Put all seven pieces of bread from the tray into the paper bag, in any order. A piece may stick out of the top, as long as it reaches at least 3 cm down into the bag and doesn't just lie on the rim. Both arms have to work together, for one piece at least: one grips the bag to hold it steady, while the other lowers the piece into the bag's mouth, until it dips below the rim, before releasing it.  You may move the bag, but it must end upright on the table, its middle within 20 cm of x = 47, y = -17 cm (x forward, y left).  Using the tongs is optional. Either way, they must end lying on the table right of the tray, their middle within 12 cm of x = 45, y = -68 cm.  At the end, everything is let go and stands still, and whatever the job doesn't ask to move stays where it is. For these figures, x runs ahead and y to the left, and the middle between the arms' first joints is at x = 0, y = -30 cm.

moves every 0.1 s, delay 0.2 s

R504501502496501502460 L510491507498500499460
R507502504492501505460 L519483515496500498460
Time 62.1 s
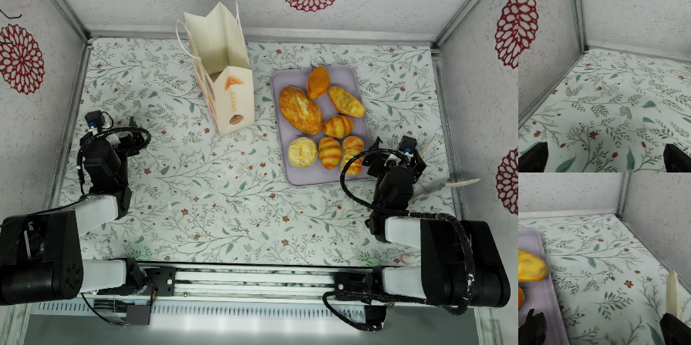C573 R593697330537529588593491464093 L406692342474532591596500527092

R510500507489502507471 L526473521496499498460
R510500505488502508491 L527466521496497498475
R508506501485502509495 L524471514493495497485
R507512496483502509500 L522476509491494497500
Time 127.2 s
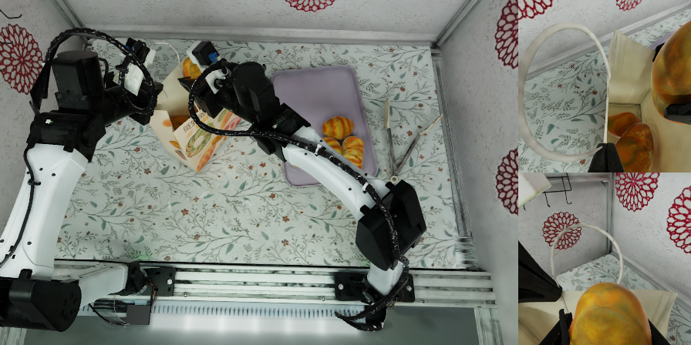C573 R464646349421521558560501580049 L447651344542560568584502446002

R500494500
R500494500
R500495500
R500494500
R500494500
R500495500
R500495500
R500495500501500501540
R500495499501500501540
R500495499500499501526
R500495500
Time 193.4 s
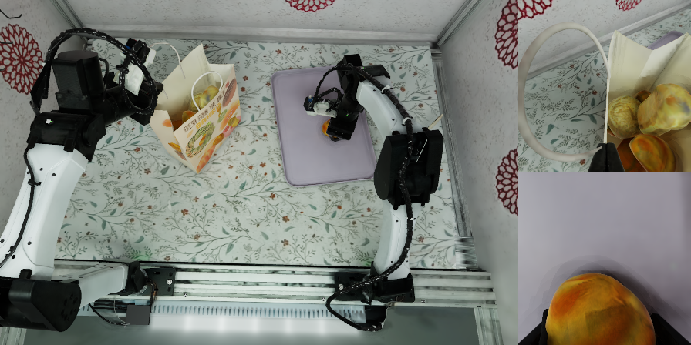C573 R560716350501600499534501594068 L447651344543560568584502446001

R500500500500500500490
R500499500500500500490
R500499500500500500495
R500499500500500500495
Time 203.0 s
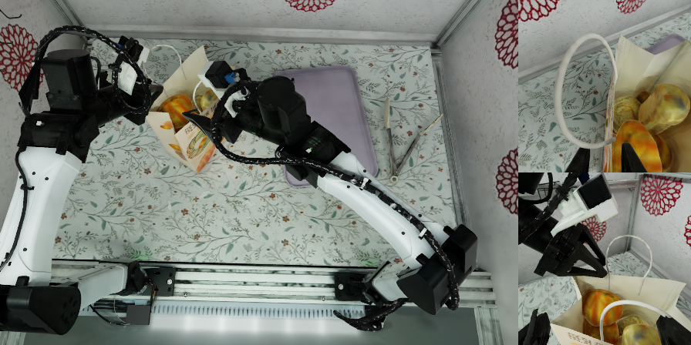C573 R475633327415524548549500587087 L445645342542558570585502447026

R528514481495499495500 L489490475497502501500
R526512483495499495500 L491490477498502501500
R515514489496499496500 L493490478498502501500
R506519496495499495500 L494493480498502501500
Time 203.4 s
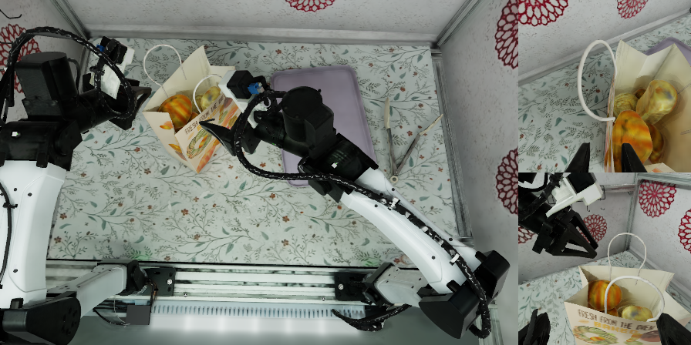C573 R482629321415523548549499587087 L442641337542558570585502448026

R500524500494499494500 L494495482497502501500
R499525502494499494500 L495496484497502501500
R499524502494499495500 L496496485498502501500
R499523502495499495500 L497497486498502501500
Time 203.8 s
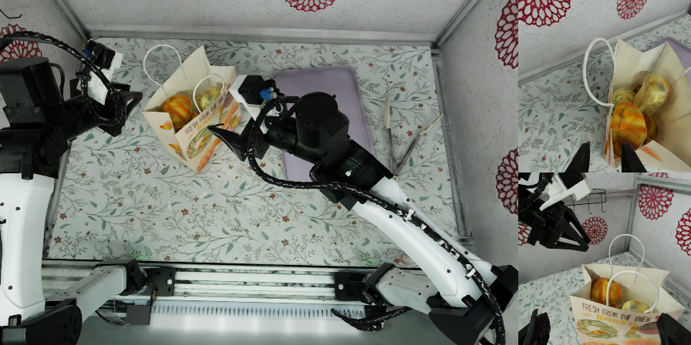C573 R485628319415522548549499587087 L439638332542558570585502447026

R499521503495500495500 L497497486498502501500
R499518503496500496500 L497497487498502501500
R498512503497500497500 L497497489
R499506502 L499499491
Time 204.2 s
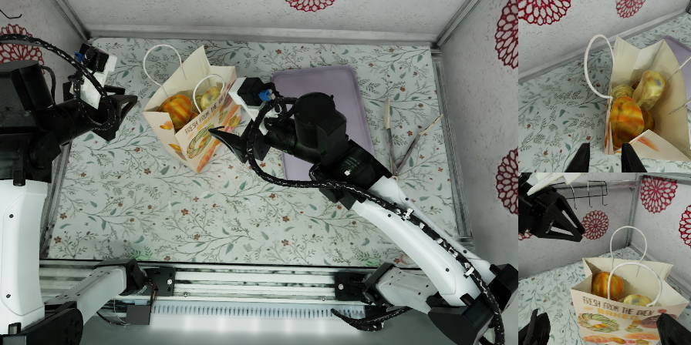C573 R485632319415527546548500588087 L437636330542558570585502447026

L500500493
R500497500 L501501494
R500496500 L501501495
R500496500 L500500495
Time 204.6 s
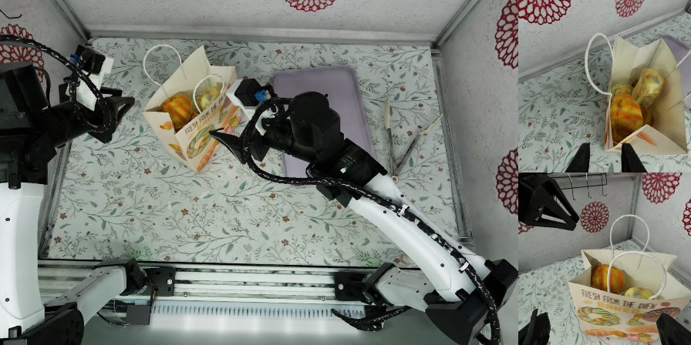C573 R485634319416529546548501588087 L437636329542559569585502447026

R500497500 L500500495
R500497500 L500500496
R500497500 L500501497
R500497500
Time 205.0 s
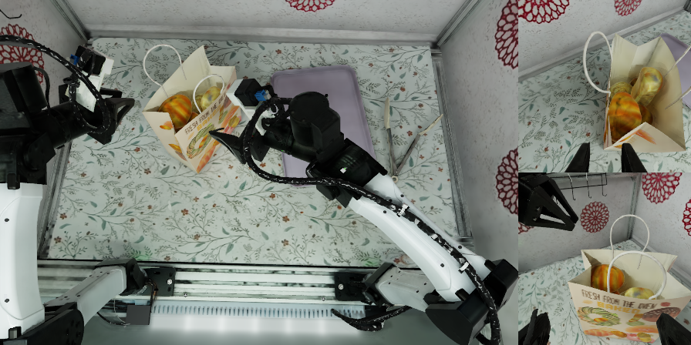C573 R485634319416529546548501588087 L437636328542559568584502446026

R500497500
R500497500
R500497500
R500497500
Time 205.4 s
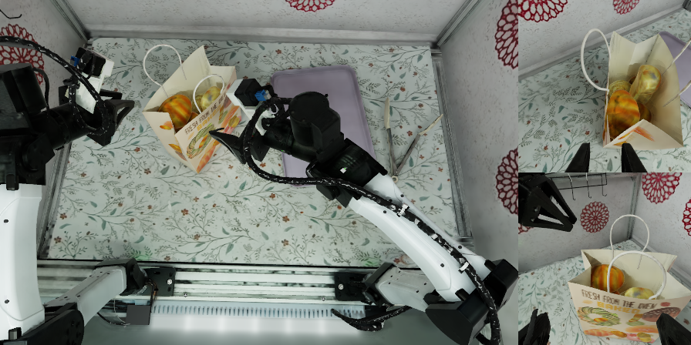C573 R485634319416529546548501588087 L437636327543560568584502446026

R500497500
R500497500
R500497500
R500497500
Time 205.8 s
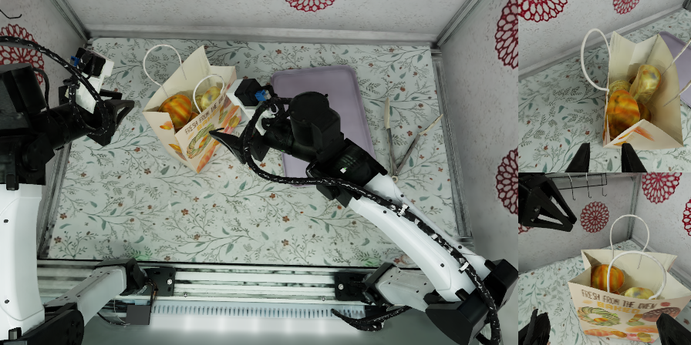C573 R485634319416529546548501588087 L437636327543560568584502446026

R500497500
R500497500
R500497500
R500497500
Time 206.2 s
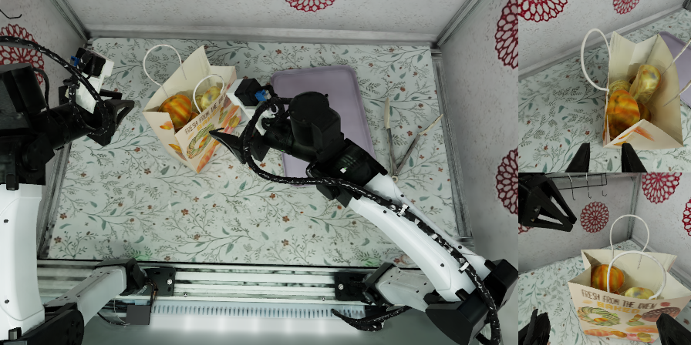C573 R485634319416529546548501588087 L437636327543560568584502446026

R500497500
R500497500
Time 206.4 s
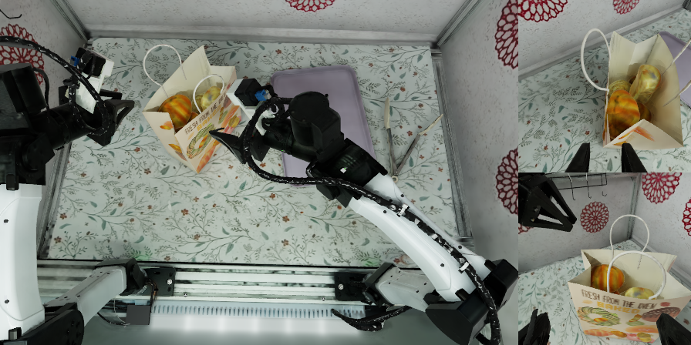C573 R485634319416529546548501588087 L437636327543560568584502446026

done
